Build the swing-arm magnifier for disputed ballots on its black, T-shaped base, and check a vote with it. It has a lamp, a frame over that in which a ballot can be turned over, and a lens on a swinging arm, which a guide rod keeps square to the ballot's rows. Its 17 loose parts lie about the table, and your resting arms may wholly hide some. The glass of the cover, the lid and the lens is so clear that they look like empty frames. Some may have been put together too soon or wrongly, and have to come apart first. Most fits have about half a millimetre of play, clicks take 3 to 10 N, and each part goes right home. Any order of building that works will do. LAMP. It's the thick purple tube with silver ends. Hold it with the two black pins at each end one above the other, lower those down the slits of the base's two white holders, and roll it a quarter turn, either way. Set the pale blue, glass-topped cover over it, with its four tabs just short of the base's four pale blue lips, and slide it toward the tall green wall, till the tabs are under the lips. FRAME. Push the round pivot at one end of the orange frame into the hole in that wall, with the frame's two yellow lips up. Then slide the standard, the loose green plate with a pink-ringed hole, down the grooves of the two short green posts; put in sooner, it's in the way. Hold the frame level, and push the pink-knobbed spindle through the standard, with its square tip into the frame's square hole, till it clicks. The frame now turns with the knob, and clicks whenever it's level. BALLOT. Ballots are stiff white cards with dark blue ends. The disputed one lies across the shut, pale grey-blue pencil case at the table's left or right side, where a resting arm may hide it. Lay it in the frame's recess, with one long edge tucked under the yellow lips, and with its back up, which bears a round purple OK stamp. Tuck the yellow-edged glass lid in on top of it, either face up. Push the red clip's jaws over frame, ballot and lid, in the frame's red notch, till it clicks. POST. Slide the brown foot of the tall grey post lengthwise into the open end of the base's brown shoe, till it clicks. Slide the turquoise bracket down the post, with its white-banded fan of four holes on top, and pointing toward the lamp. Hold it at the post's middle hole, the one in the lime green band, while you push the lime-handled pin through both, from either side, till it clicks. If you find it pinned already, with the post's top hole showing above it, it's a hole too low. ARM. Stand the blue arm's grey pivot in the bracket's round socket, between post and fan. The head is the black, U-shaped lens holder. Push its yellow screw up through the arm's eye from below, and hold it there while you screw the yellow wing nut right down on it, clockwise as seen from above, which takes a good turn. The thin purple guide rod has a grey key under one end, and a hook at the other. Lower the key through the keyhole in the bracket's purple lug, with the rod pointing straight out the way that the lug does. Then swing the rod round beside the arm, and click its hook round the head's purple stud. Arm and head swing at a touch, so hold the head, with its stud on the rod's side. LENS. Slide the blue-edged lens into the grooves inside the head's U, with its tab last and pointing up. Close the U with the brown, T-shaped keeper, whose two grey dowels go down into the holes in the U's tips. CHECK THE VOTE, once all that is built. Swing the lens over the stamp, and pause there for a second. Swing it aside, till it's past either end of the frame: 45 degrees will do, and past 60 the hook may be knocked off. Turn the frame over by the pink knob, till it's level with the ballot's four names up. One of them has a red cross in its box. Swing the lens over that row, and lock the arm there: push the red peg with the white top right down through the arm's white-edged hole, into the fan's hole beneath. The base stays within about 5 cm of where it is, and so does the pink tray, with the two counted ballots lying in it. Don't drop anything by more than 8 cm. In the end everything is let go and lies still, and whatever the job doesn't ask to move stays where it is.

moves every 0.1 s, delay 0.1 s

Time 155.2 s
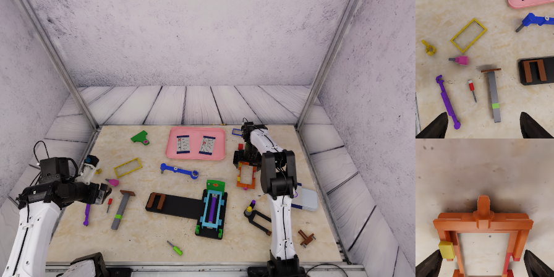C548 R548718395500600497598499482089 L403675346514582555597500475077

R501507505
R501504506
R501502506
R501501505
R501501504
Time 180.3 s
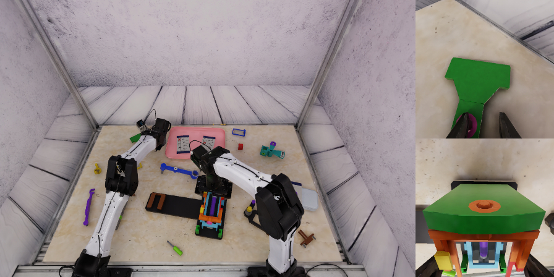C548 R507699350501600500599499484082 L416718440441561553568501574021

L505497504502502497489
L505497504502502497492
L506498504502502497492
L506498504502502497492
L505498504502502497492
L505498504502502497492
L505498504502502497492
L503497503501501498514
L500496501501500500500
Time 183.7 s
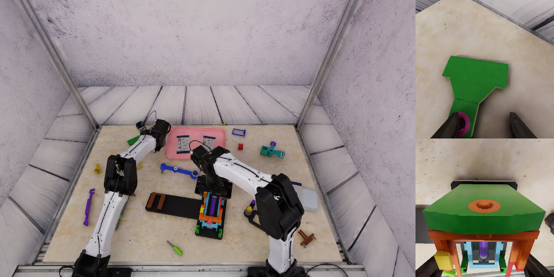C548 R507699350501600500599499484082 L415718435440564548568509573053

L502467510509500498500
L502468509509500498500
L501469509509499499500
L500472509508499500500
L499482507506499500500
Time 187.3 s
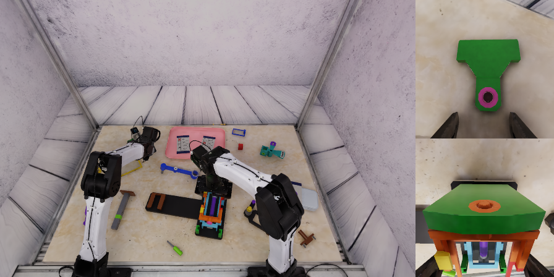C548 R507699350501600500599499484082 L414718424457571556582503558053

L502490506503503497500
L501491505502503497500
L501492504502502498500
L500495503
hold
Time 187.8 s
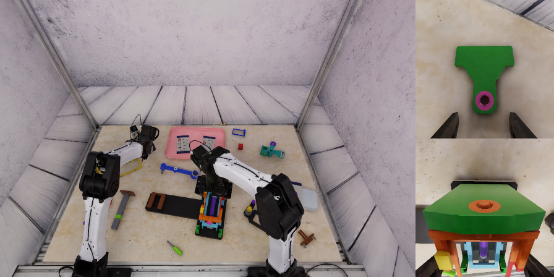C548 R507699350501600500599499484082 L414715426460570559583500556053

L501502499
L500502499
L500502499
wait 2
L498505503
L496508506
L495510509
L494512510
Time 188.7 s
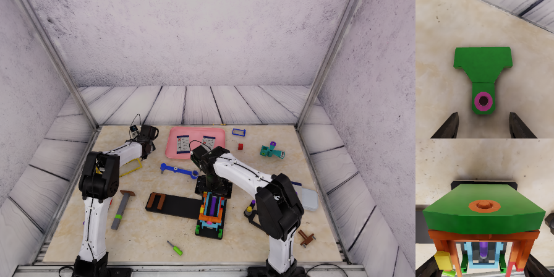C548 R507699350501600500599499484082 L414715426461570559583499556053

L495515511499499501500
L497520509
L497523508
L496523505497500501500
L495521503497499501500
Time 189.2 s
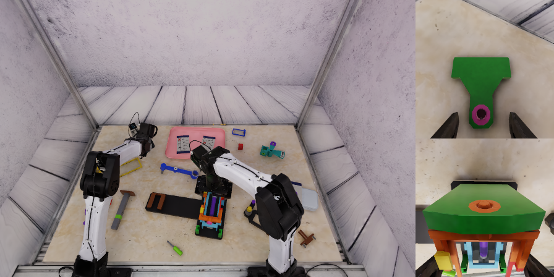C548 R507699350501600500599499484082 L412715430460569561583498556053

L496519502
L498518502
L499517502
L499517502
L499517502
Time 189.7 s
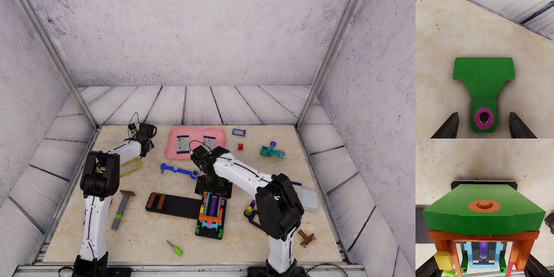C548 R507699350501600500599499484082 L411716430460569560582498557053

L499515501
L499510500
L499502501
hold
hold
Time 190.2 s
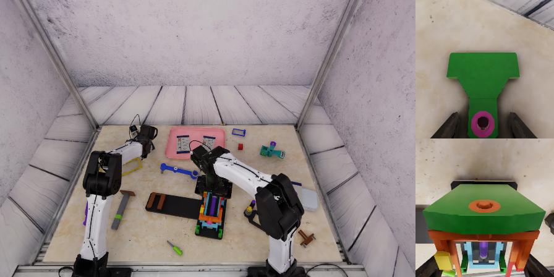C548 R507699350501600500599499484082 L411720430460570559582500557053

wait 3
L500500499500500500460
L500500499500500500460
L500500499500500500465
L500500499500500500472
L500500499500500500472
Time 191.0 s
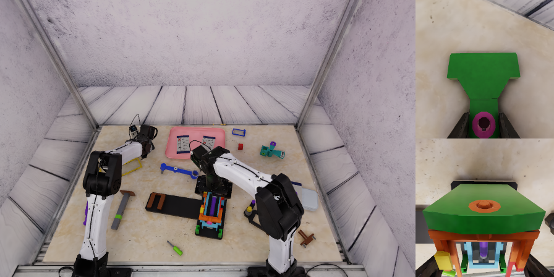C548 R507699350501600500599499484082 L411720430460570559582500557030

L500500499500500500472
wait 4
L500493498
L500486496498500501490
L500480496
L500475496
L501463492498502501490
L503452489498503502490
L507438479497509505490
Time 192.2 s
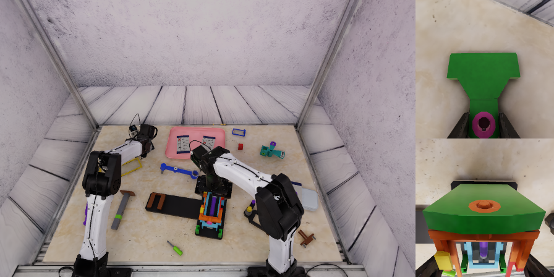C548 R507699350501600500599499484082 L411718429459572556582503557030

L511429471496514507490
L510426459495518509490
L509428453494519510490
L508436446493521511490
L506442443492521511490
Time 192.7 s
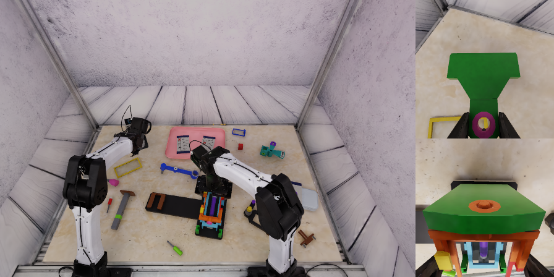C548 R507699350501600500599499484082 L411696416461572558589513544030

L506454445492520511490
L507463451493518510490
L508471455493517509490
L511477456492518510490
L513478454492519510490
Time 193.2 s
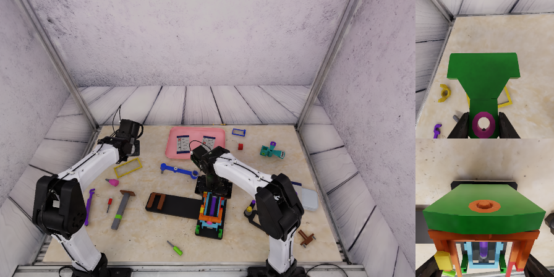C548 R507699350501600500599499484082 L411682397464573559593527523030

L513481462494517509490
L516482463494518510490
L517483463493519511490
L520486461492521513490
L520485460492522514490
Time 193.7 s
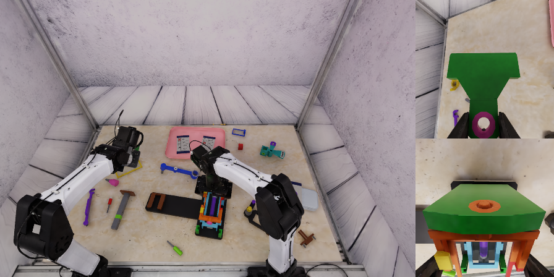C548 R507699350501600500599499484082 L417677383469574559592539499030

L520486463492522515490
L519488464492522515490
L519489467493522515490
L518490467493522516490
L519487470494522516490
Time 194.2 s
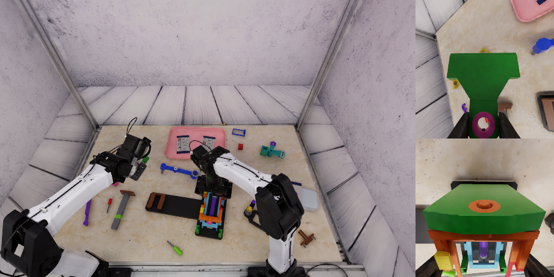C548 R507699350501600500599499484082 L426675371475576559580551469030

L519485472495522515490
L519485473496522515490
L518483474496521515490
L519482474497521515490
L518481475497521515490
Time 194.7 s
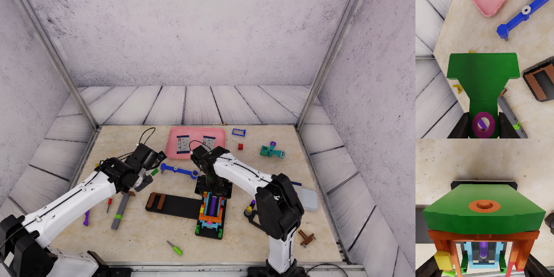C548 R507699350501600500599499484082 L436674361479578559557559443030

L518482476498522515490
L518483477497522515490
L518483477498522516490
L518482477499521516490
L517483477499521516490
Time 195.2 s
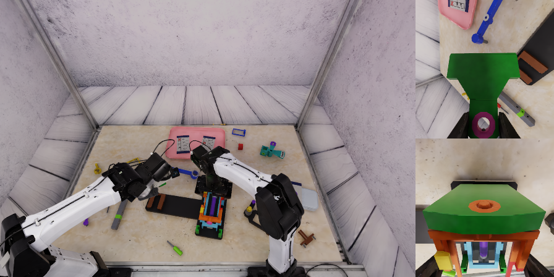C548 R507699350501600500599499484082 L446671352483578560526562426030

L516485477498521516490
L515486477498521517490
L515487477499522517490
L515488477500522517490
L513487478500522517490
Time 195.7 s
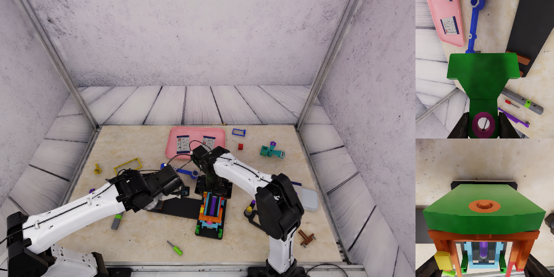C548 R507699350501600500599499484082 L455668343487578562493561421030

L514487479500521517490
L514487479501521516490
L507489485501515512490
L505490486502514511490
L505489488502512511490
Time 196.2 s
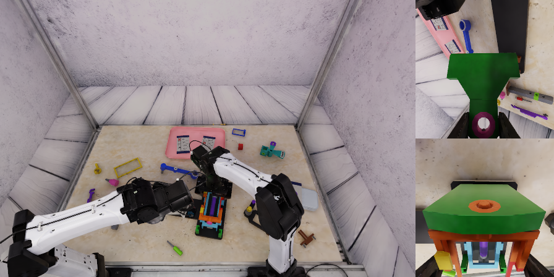C548 R507699350501600500599499484082 L462667336491577564463557426030

L507488488502513510490
L505490490502510508490
L502491493502508507490
L501491493502507506490
L503491493502507505490
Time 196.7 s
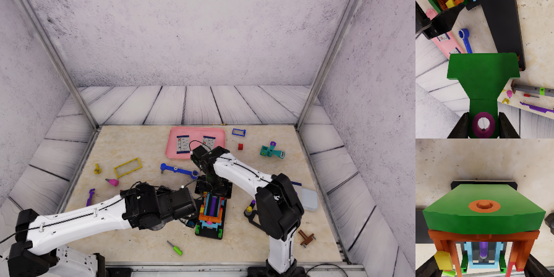C548 R507699350501600500599499484082 L466666332493576565449553432030

L504491492501507505490
L504491493501507505490
L504491493501507505490
L502492494502505504490
L500492496502504503490
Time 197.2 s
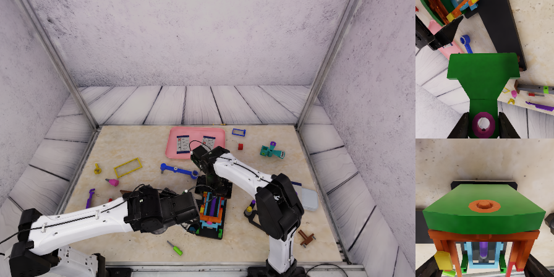C548 R507699350501600500599499484082 L468666330495576565442551436030

L498492498502502502490
L497493499
L497493499
L497493499
L497493499
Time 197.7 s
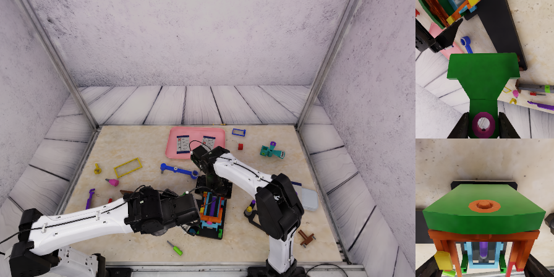C548 R507699350501600500599499484082 L469665330495575566440550438030

L498494499
L498496499
L499498499
hold
hold
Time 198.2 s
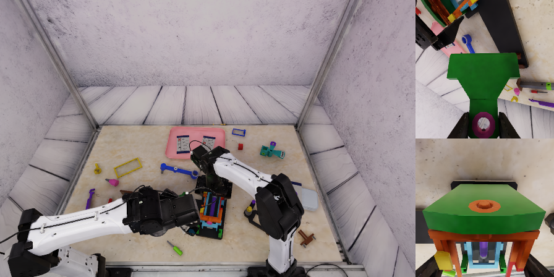C548 R507699350501600500599499484082 L468664329495575566439550439030

hold
L505499493500507505490
L510499487500514510490
L516500482501520514490
L518502482501522516490
L521506484502522517490
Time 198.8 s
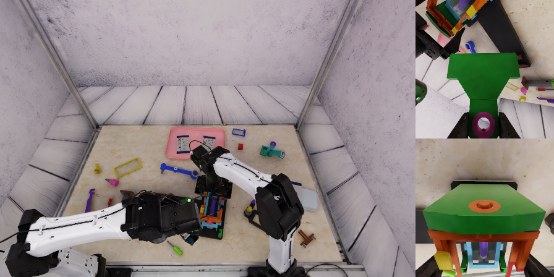C548 R507699350501600500599499484082 L472662325500574567428547449030

L523508485502522517490
L525510485503522516490
L528512486503522516490
L531518488504522516490
L535522490504522516490
